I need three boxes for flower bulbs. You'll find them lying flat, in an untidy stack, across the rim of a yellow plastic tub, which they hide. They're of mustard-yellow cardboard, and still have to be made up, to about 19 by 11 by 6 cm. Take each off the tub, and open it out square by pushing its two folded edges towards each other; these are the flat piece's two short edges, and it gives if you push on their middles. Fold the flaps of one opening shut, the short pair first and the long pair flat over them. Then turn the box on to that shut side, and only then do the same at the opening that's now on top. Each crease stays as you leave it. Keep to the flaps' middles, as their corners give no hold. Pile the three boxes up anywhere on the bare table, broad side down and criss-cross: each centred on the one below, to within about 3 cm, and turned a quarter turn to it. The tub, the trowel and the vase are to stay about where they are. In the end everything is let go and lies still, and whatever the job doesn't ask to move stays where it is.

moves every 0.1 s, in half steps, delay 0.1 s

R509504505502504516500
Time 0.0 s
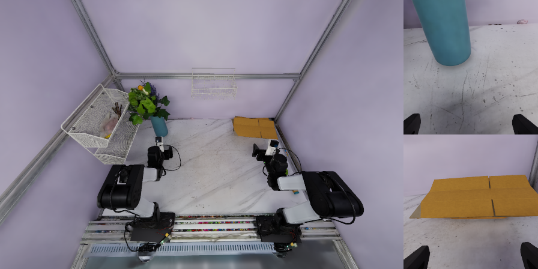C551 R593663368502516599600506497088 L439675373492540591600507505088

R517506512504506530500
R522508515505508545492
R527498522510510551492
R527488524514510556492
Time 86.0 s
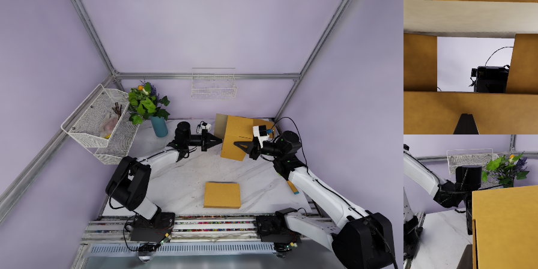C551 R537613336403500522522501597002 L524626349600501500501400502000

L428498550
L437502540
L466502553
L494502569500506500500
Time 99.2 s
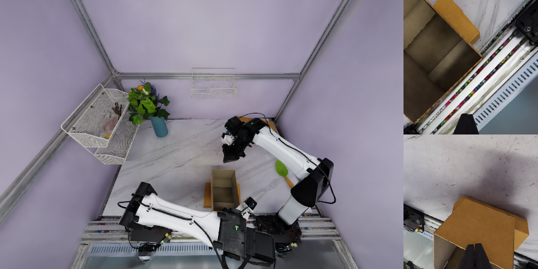C551 R530648332465593490591536521000 L529648269519593533568512427000

hold
R496528498 L496528501
R493558495 L490558503
R493566495 L485564504
R491544469 L497540531
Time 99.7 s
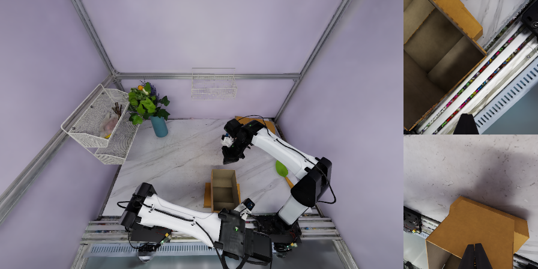C551 R531654331467594488592535520000 L527654270515593534567515427000

R486516447507502505500 L511508558496500488500
R488500450507502505500 L511494552497500487500
R489498445508502507500 L507504556497500490500
R489510445507504505500 L505518555497504493500
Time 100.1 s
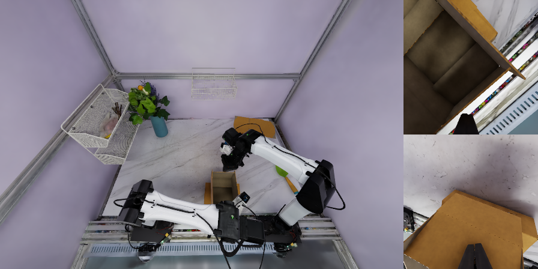C551 R530659324467594486591535521000 L527658277516593534568515428000

R493528439504504502500 L504532553496504495500
R492532445 L504534550496502495500
R495530471507506502500 L507532525495504494500
R494528489508506504500 L507530509494504492500
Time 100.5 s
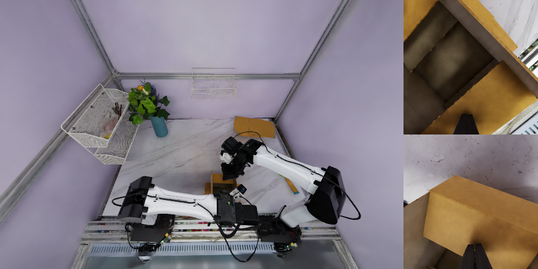C551 R530664314468593485591535521000 L527663286515592535568516429000

R495476507508504504500 L506480495493502491500
R495428517510504503500 L506432485493502491500
R496388521510504503500 L504390479493500491500
R502376519506502501500 L500372474494500492500
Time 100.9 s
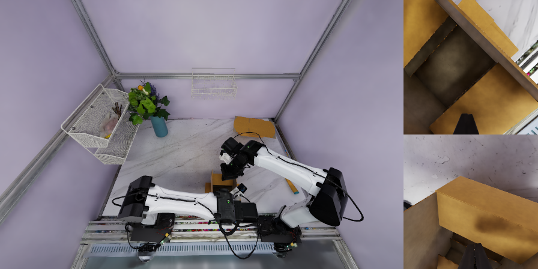C551 R527656316463592490590538522000 L529658287518592535567514428000

R527426492500506497500 L473416488485490491500
R546478471495512497500 L450466504476482489500
R558512454493514498500 L437502517466474486500
R555504453498516507500 L442506523463470479500
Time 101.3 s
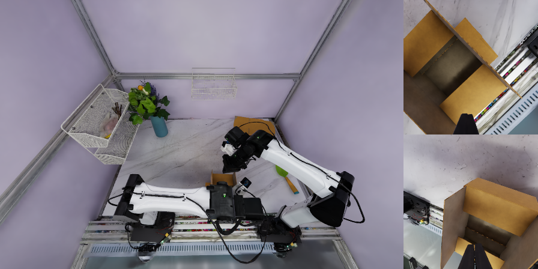C551 R530648315463592490590539519000 L525647287522593530572506430000

R544492462503518513500 L459500520461470470500
R538492467504520515500 L470498514460472466500
R532496469504520517500 L477498513460472463500
R532498472504520517500 L479498512460472463500
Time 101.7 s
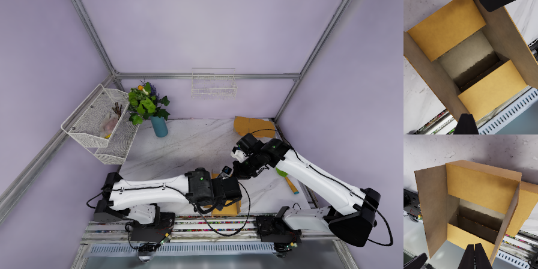C551 R538647309458591493590542513000 L517648292527594522581490442000

R532498472504520517500 L480498511460474463500
R530496473505518516500 L482496512462474462500
R530498473505518516500 L482494512462476462500
R530500473504518517500 L484494512462476459500
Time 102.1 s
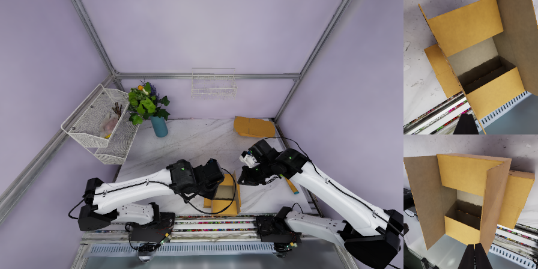C551 R544647304452587499587548506000 L511648297538592512586470459000

R532502472504520517500 L484492512462476459500
R532502472502520516500 L486492511462478459500
R516530482502514512500 L500520500471486467500
R504562492501508507500 L514548492482496474500
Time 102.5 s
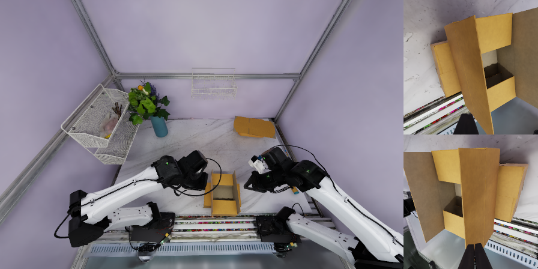C551 R550647299445584505584555499000 L504649303549587506586453480000

R494572499 L522558485488502482500
R461548508504504505500 L555534489493504482500
R428518516509502508500 L587506494498502481500
R435504518509502508500 L579494496499502483500
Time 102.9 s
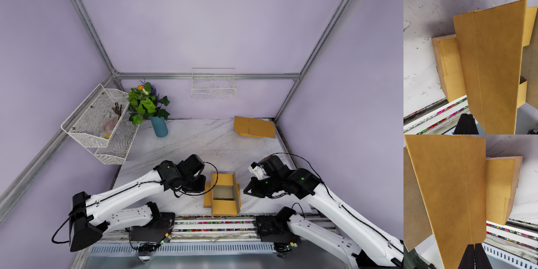C551 R549656297445584503583555497000 L506659301550586501585451484000

R438516524507510505500 L578498502499498483500
R436522526508512504500 L582496506502496480500
R434532520508510504500 L583506508502496483500
R441538519508510504500 L579516503502496483500
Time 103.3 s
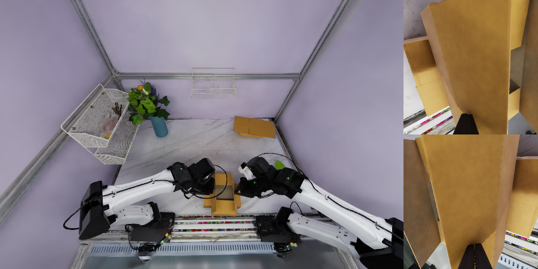C551 R539660297445584501584555498000 L515663300551586499585450483000

R461538521509512505500 L559516507502496483500
R472534520511510507500 L545514505502496483500
R481524518511508507500 L529514505500496487500
R486518514509506505500 L520516499498498488500
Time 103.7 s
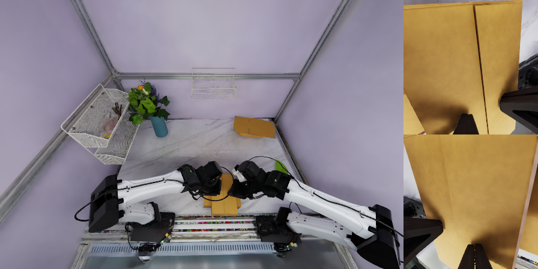C551 R534666298445584502584555496000 L522666300553585501584448483000

R497470512509506505500 L507470499500500490500
R507426512509504505500 L497426500500500490500
R507426512509504505500 L497428500498500491500
R506444508509502505500 L500438497500500490500
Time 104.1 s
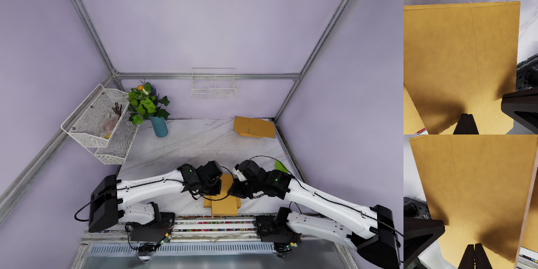C551 R533659299443582504582557496000 L523661301554584502583447483000

R511486501 L498472494497500493500
R512504498 L495494494
R507500502 L499492496498500494500
R504498505 L502490496498500494500
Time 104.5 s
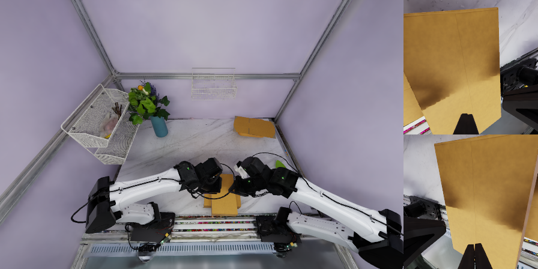C551 R534657299444583504582556496000 L522658300554584502583447483000

R502498506 L503490498498500494500
R501498504 L503492498498500494500
L503496498
R500504503
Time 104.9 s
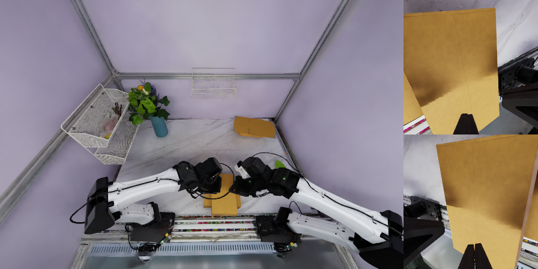C551 R534657299443582505582557497000 L522657300555583502582446483000

hold
hold
hold
hold
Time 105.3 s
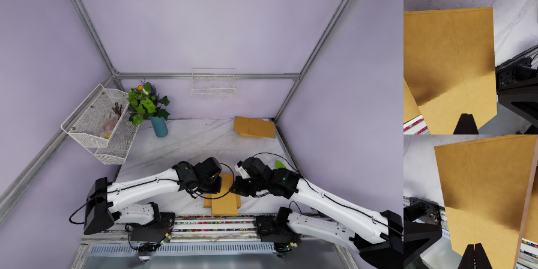C551 R535657299444582506582557497000 L522657300557582501581444483000

hold
hold
hold
R515486522504510505514 L488486520503494495514
R529472546509520508510 L478470540506486488510
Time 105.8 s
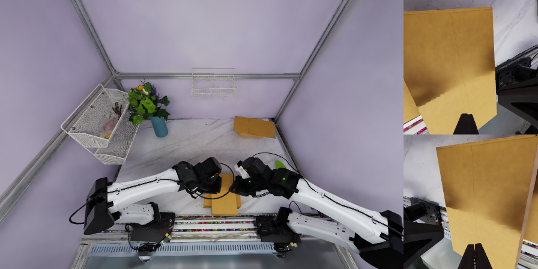C551 R534657300443582507582557497002 L522657300557582501581444484001

R535464557510526510508 L473460550506484485507
R537462560513526510509 L474452551508484481509
R537460562514526512509 L477454552508486481510
R534456562514524512505 L479460547507488484506
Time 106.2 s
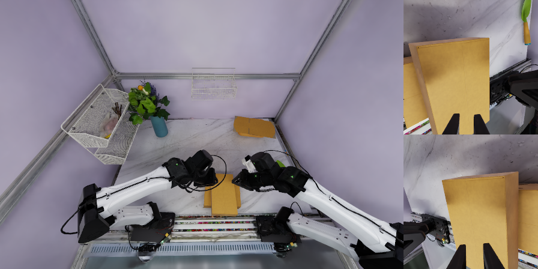C551 R541653309442579520578561487018 L517651309563577510578438492017

R540466563517526515506 L487470544509488483506
R544478562518528516506 L494480543511486481506
R537484550518522516500 L500486536509488483500
R539496548515522516506 L502484542509484480506
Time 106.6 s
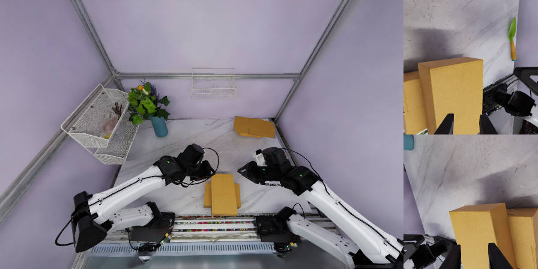C551 R549650319443573537572566479025 L514648316567571519573432497025

R539496556517524517506 L503478549510482477506
R536494551515520516500 L502478544509484480500
R537490555518522516506 L505474547510482477507
R539488561521524517506 L506472549513482474507
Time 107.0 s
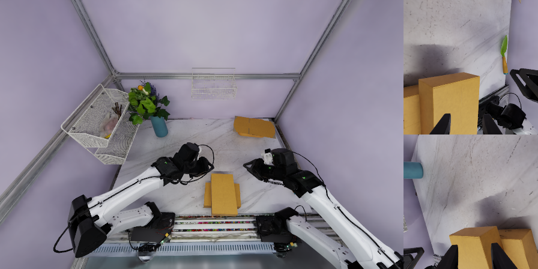C551 R558652327446568550564572472032 L512647323570565528568426502032

R535490554520520515500 L505476545511484478500
R538488557519524518506 L503472549512482477506
R542484562522526521505 L502468554513480474506
R537482555519524518500 L500474548512480477500
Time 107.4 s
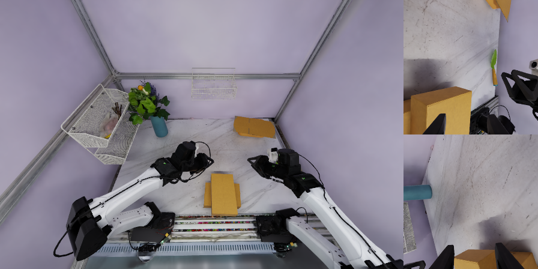C551 R567654336452560564555578469041 L512646330573556538559419505043

R540482560522524518506 L500472551512480477506
R542480566523526520506 L501468556514478476506
R542486559519524518500 L498468552512478477500
R543488563519526518500 L502478550512478477500
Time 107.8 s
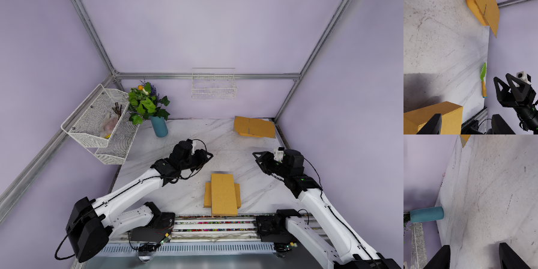C551 R574654342459552575546583468046 L511644336575549545551414508048

R547488568522526518500 L503488546512476477500
R547488565522526515500 L504494543512478480500
R552488568522526515500 L502492544512476480500
R554488574524526514500 L504486543514476479500
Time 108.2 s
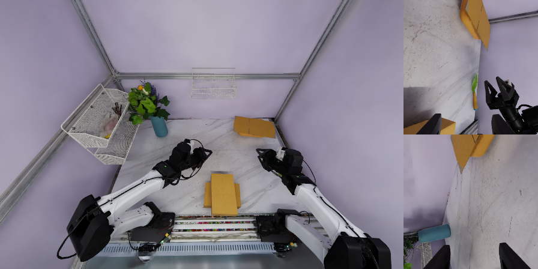C551 R582657351466545583535588467046 L511645341574540555542410510048

R561494579524528514500 L504486543514476479500
R546490561522522511500 L505486535512482483500
R546484561525522508500 L505484535512482483500
R552482566526524510500 L505484535513480482500
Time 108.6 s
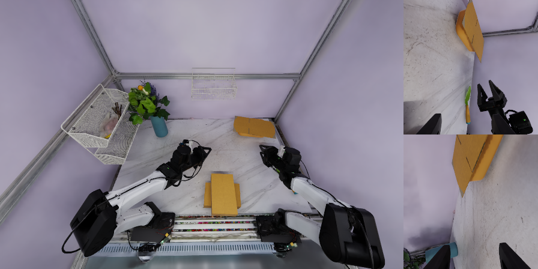C551 R589661360474540588527590467046 L510646345571533562535407510048

R564496574524528511500 L503492536512478480500
R551492557520524509500 L502492529510482484500
R552480561525524508500 L504488527512482483500
R555472569529526508500 L505482529512480480500
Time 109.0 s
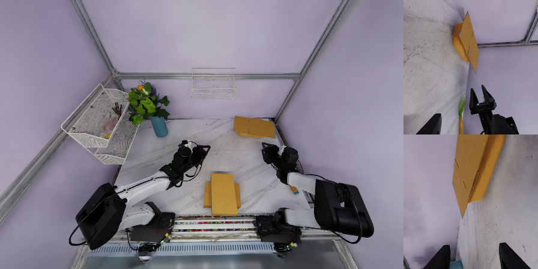C551 R597666368484534592519593469046 L510647350567526570527404510048

R568484579529530510500 L505490532514478479500
R556478563525524508500 L504492525510482484500
R556478563527526509500 L503488526511482481500
R554482564527526509500 L501482527514480479500
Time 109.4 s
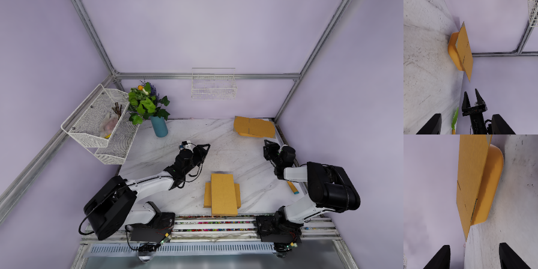C551 R604669376494528596511595472046 L510649354562520576519402510048

R555498566526528510500 L502488529514480479500
R546496548522524508500 L503492520510484484500
R535494534522522508500 L502484519510486484500
R527494527523520507500 L502480516510486484500
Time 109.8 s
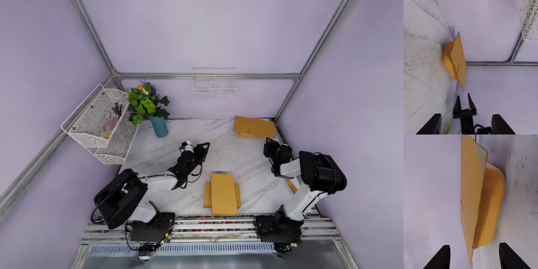C551 R610673383504523597505597477046 L510649357557513581512401508048

R520506525521518507500 L502488516509488485500
R516508520518516506500 L504494512507488489500
R511500520517514505500 L503494510507490489500
R505492519517510505500 L503492507507492492500
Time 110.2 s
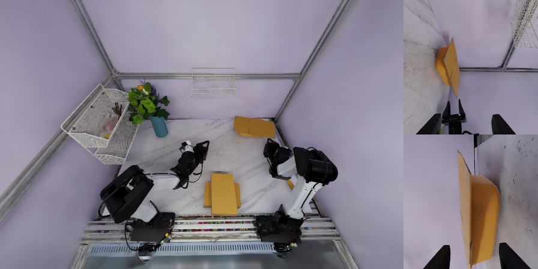C551 R613677384511520597501598480046 L510649359554509584507400506048

R505496519514510504500 L503494507507492492500
R505502516511508504500 L503496507505492493500
R504506515511508504500 L505500506503494495500
R503506513511506504500 L504498505503494495500
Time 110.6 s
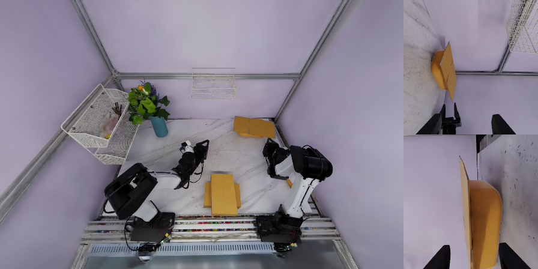C551 R614679386516516597499599484046 L510649361551506586504400504048

R500500513508504504500 L505496503503496495500
R499494511508502504500 L507496502
R496490511507502502500 L507498499
R496492511507500502500 L507500499
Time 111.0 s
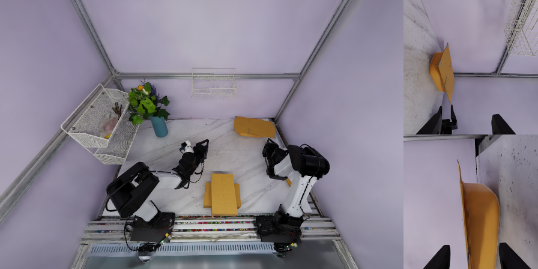C551 R615680386517515597498599485046 L509648361550504586502400504048

R496494511506500501500 L506500501
R496498508
R497504502 L501496502
R498504501 L503496500
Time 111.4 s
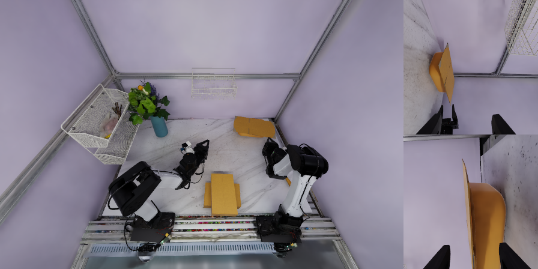C551 R614678387518512598498599488046 L510649361550504587502400503048

L503496500
hold
hold
hold
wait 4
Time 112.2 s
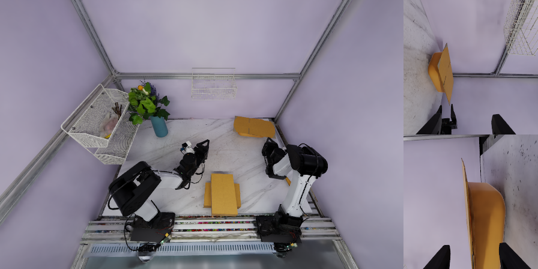C551 R614679387517512598498599488046 L510648361550503587501400503048

hold
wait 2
R506500521503500500500
R511498540507500499500
R515498557510500500500
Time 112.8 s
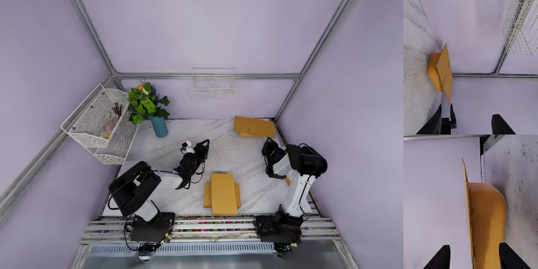C551 R614679389518511598498599489046 L510648361550503587501400503048

R516498559512500498500
R509498537507498499489
R502498516503498500489
R500496500501498502481
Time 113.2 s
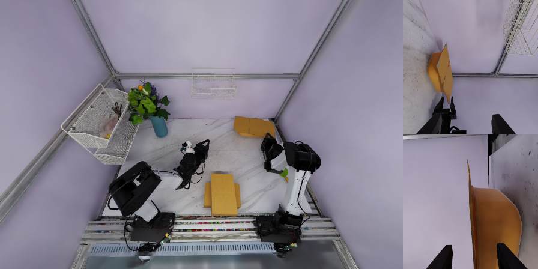C551 R616679398518506598499600494039 L510648361550503587501400503048

R500496500500498500487
R500496500500498500471
R500496500500498500477
R500496500500498500492
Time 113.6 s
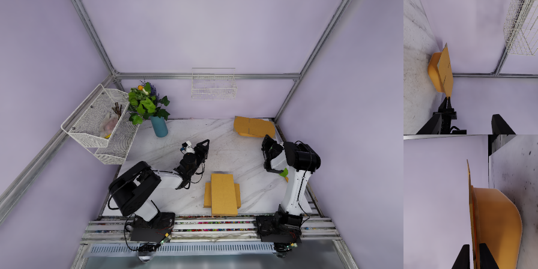C551 R616679398518506598499600494002 L510648361550503587501400503048

R502496499
R502496499
R502496499
R500466500
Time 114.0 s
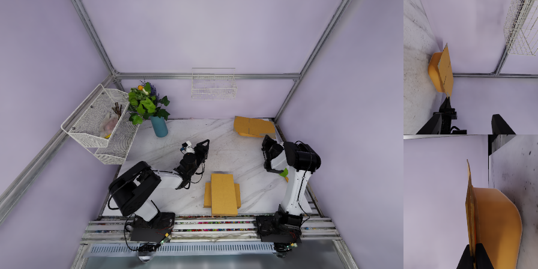C551 R616679398517506598499600494002 L510648361550503587501400503048

R500436500
R500426500
R482422487504502499499 L504500505
R463440473 L510500510
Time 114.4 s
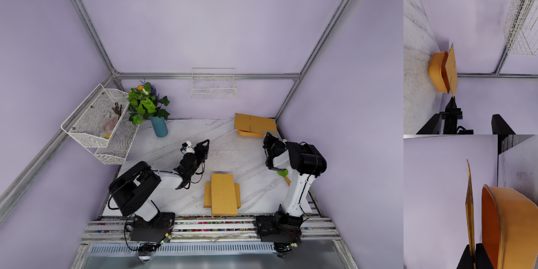C551 R616670398517505598499600496002 L510648361550503587501400503048

R450458463 L513500513
R436458462 L514504514
R432458463503502500499 L513506513
R437464463 L513506513
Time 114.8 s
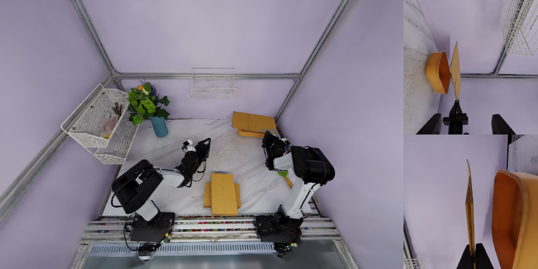C551 R606661393515505599499600495002 L513647363550502587501400502048

R436466462502506499499 L513508513
R438464460502508499499 L516508513
R440460461503508500499 L514508512
R441464458503510500499 L514506512
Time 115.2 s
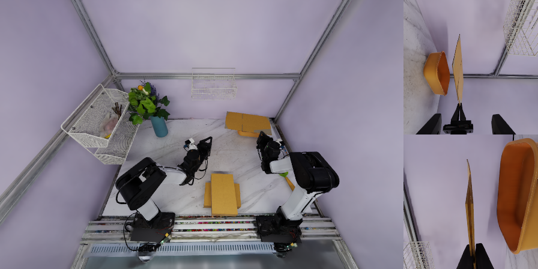C551 R595657388513504599500600496002 L514647365550502587501400502048

R442472457500510500499 L514506512
R442478457500510500499 L514506512
R442480457500510500499 L516510513
R445482454499512498499 L514510512
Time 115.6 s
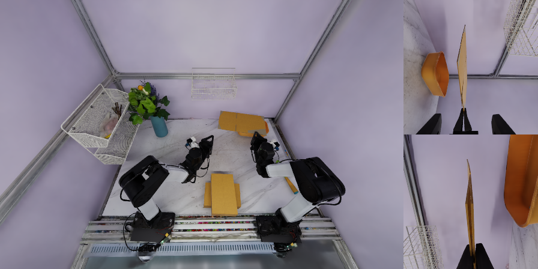C551 R583652382513503599500600497002 L517647368550502587501400502048

R449486456497512500499 L514510512
R471490467497512500499 L511508507
R482494471497512500499 L509508505
R484496474497510500499 L508508504
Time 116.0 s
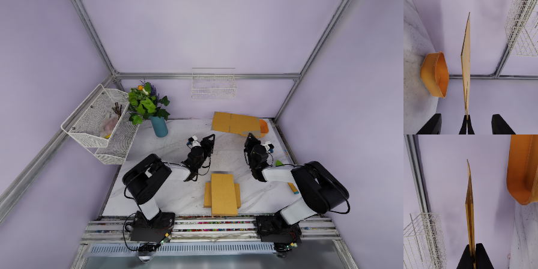C551 R573649377514503599500600497002 L518647369550502587501400502048

R478494472500508500499 L509508505
R477492475501506502499 L508510504
R485492478500506500499 L508510504
R489494480500506500499 L507510502
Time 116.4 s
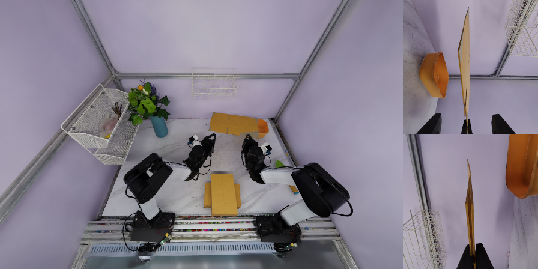C551 R569649374515503599501600496002 L519647370550502587501400502048

R491492482501506502499 L507510502
R488492482 L506508501
R489494483 L506508501
R490492485 L506508501
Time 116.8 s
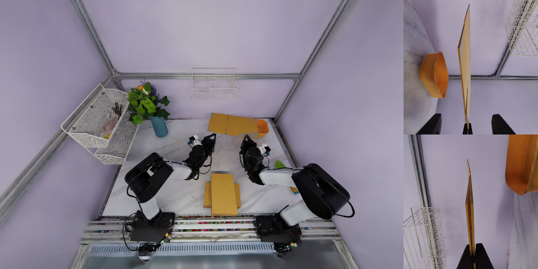C551 R567648373515503599501600496002 L520647371550502587501400502048

R496492488 L506508501
R498492491 L503508500
R499492493 L500506500
R499492493
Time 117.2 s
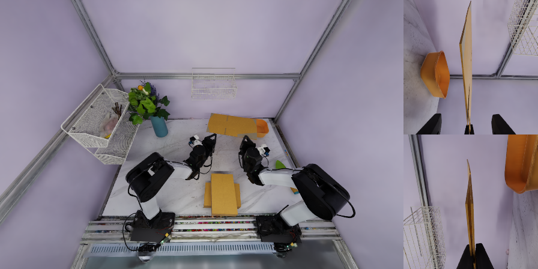C551 R566648372516504599501600496002 L520648371550503587502400503048

R499492493
R499492493
R498492494
R499496496
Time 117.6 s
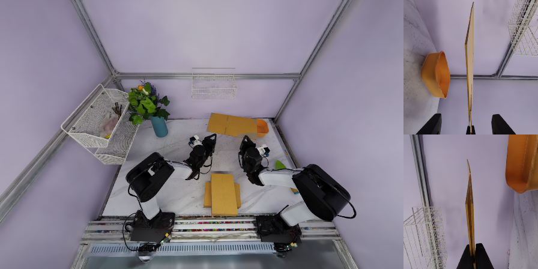C551 R566647371517503599500600497002 L520648371550503587502400503048

hold
hold
hold
hold
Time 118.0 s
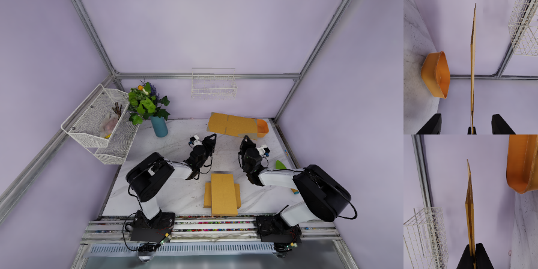C551 R566647371518503598500600497002 L520648371550503587502400503048

hold
L505498516
L511496532
L516494546
L514492550
L510496554498500501493
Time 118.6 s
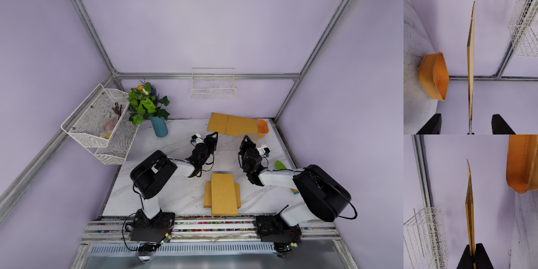C551 R566647371518503598500600497002 L523647376549502587501400502048

L508500552498502501493
L507504535497504502485
L504506517497504502489
L501506504497504502483
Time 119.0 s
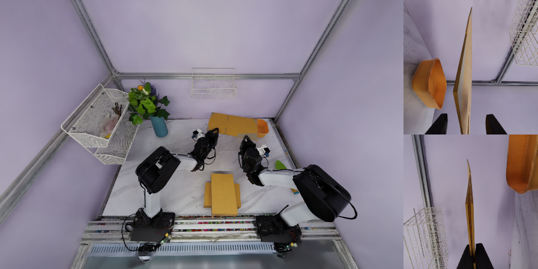C551 R566647371518503598500600497002 L524647382548503587501400502034

L501502504498504501488
L501500504500504500474
L501498504500504500479
L498498504500502500493
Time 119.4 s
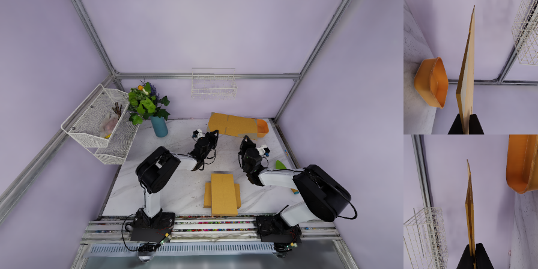C551 R566647371518503598500600497002 L525647382550503587501400503002

L498502504
L497504502
L497504502
R500498500502500499533 L497504502
